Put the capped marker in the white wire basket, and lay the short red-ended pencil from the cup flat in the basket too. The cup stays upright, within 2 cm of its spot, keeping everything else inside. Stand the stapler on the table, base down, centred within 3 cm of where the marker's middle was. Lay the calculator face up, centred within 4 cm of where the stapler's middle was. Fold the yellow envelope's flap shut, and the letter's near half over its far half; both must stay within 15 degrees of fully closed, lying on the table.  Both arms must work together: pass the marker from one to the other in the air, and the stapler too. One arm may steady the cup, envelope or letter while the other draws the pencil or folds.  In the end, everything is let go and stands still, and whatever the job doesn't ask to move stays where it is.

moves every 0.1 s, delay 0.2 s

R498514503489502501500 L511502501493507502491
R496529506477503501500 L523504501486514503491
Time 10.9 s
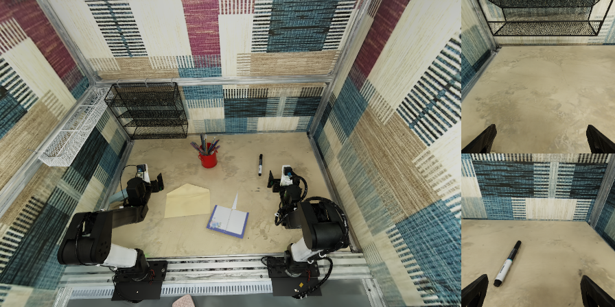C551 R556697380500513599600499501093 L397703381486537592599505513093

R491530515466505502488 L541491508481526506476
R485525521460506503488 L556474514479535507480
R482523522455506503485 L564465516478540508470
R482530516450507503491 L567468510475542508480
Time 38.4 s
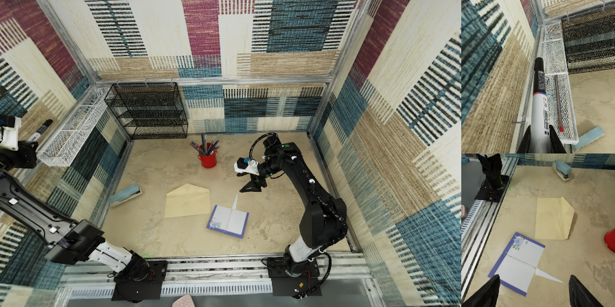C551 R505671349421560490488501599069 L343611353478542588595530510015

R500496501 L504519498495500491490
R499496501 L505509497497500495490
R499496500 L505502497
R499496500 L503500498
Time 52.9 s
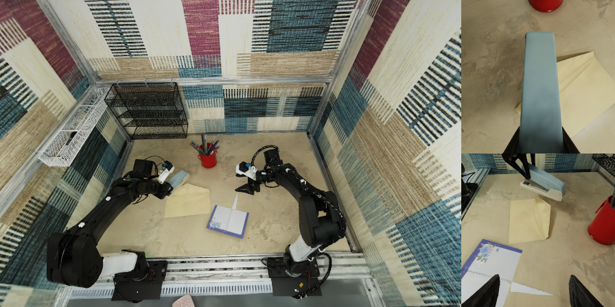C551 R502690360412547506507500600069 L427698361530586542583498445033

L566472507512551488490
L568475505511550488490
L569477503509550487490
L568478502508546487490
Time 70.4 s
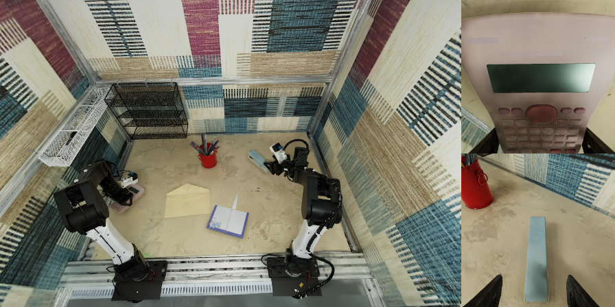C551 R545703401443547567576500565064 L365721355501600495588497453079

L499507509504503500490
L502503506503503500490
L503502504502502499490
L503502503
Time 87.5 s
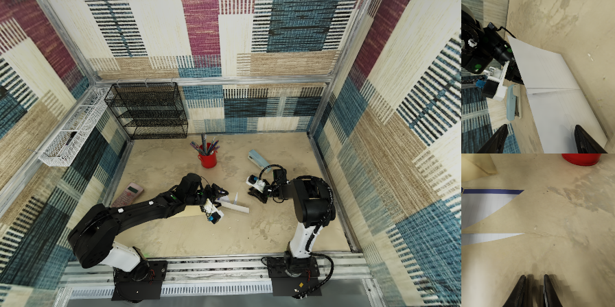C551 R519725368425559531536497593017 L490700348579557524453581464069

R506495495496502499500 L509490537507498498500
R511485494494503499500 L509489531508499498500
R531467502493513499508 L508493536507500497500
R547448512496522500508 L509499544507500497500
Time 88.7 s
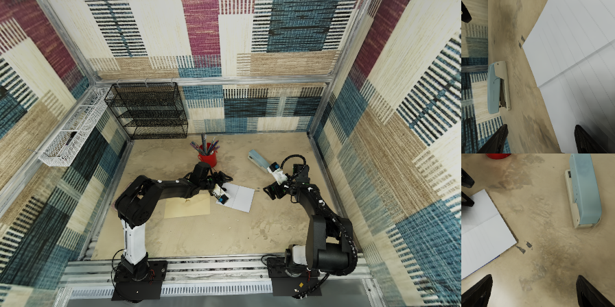C551 R544706367455571554581506559088 L494718375576557530454581464069

R498451523518500503500 L501509506
R496450523520499503500 L500509504
R495449524521498503500 L497499502497500502500
R495448524521497503500 L495490500495499502500
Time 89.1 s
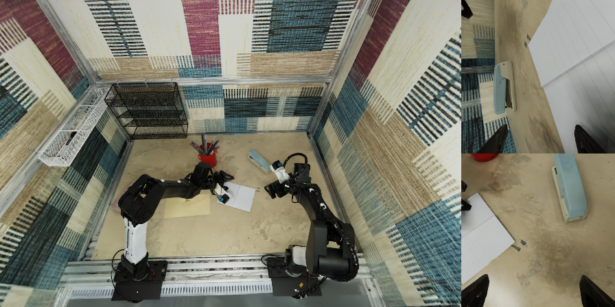C551 R546705367460573555585507552092 L496718377579553532456584468069

R495452523520497503500 L486472497488490499509
R495463519517497502500 L476453494483482495509
R496479512511497502500 L467440491480474491519
R498491507506498501500 L462434491480470489515
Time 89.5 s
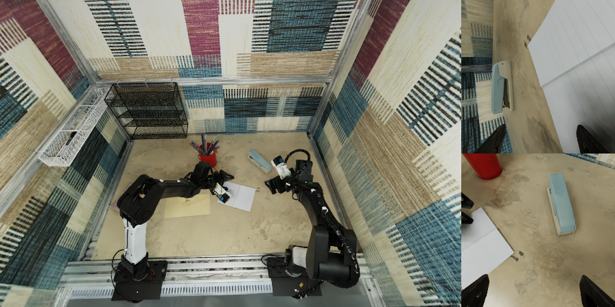C551 R546696371459566563585502553092 L495716376577555531457582461075

R499496505503499500500 L468449493484475491508
R500499503 L475466495487481493500
R501501502 L483487498491488497500
R501502501 L488498499493493500500
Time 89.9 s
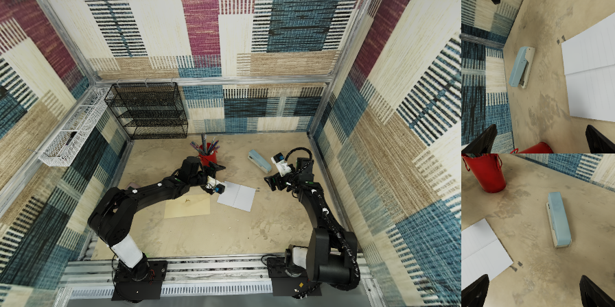C551 R545692373457561566584500555092 L486696373575552541477578442092

R501502500 L491499501497496500500
R501502500 L493495502
R501503500 L494493503
R501502500 L495492504
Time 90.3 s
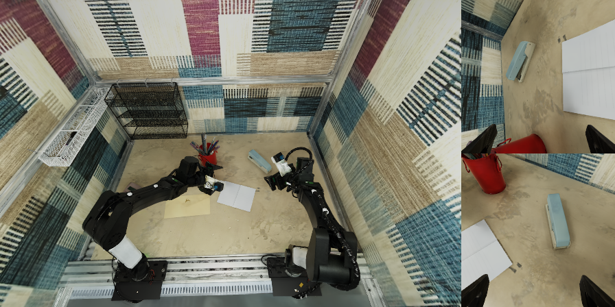C551 R545691373457561567584499555092 L484696372573555542482574435092

R501502500 L496491503
L498492502
R501502499 L499493501
R501502499 L500497500
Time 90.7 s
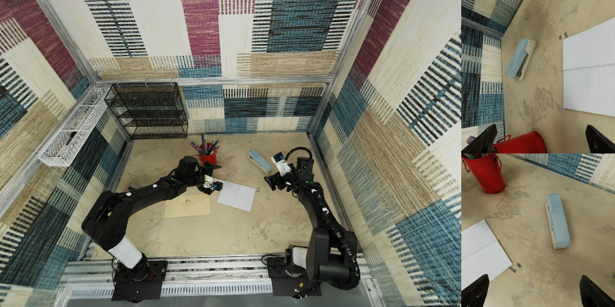C551 R545691374457561567584500555092 L483695373572554543483574435092

R501502499
R501502499
R500502499
hold
hold
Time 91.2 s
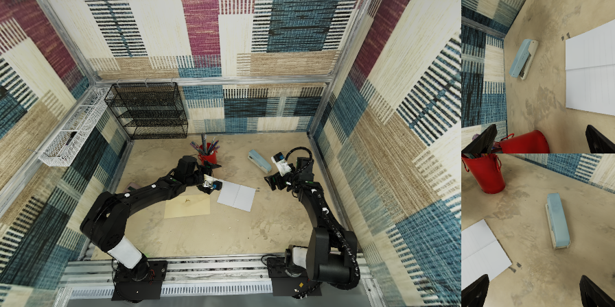C551 R545692374457561567584500554092 L483694373572554544484575435092

hold
hold
hold
hold
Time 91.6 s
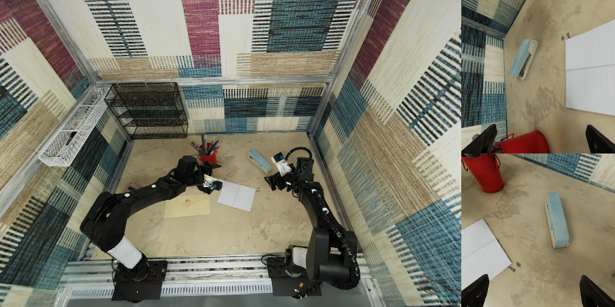C551 R545692374458561567584499554092 L483694373572554544484575435092

hold
hold
hold
hold
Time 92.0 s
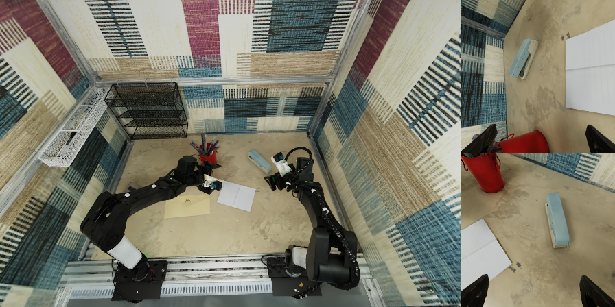C551 R545692374457561567584499554092 L483694373572554544484575435092

hold
hold
hold
hold
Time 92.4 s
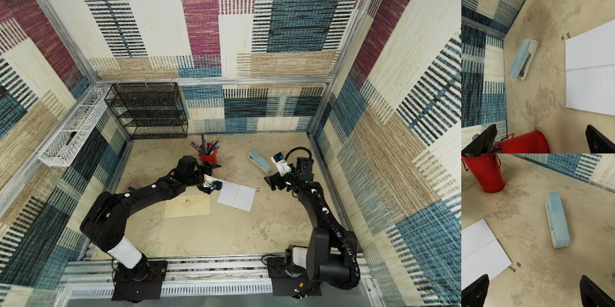C551 R545692374457561566584499554092 L483694373572554544484575435092

done
